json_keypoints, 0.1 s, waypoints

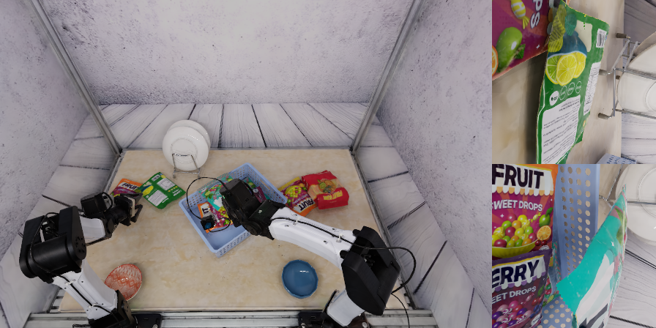R 323 1 193, 67 35 -65, 55 35 76, 9. L 411 362 68, 81 -35 -47, 44 -18 88, 45. Camera -134 -54 893, 66 0 -75, -1 -100 -1
{"right": {"points": [242.0, -42.1, 270.2, 315.1, -4.5, 181.6, 330.9, 5.5, 203.6]}, "left": {"points": [313.4, 404.2, 125.0, 424.8, 356.4, 97.3, 396.3, 367.9, 39.7]}}

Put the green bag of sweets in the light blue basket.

{"right": {"points": [241.5, -31.7, 272.9, 316.1, 11.5, 188.8, 327.2, 18.5, 204.8]}, "left": {"points": [308.8, 405.0, 121.4, 419.5, 355.2, 93.8, 390.6, 366.9, 35.7]}}
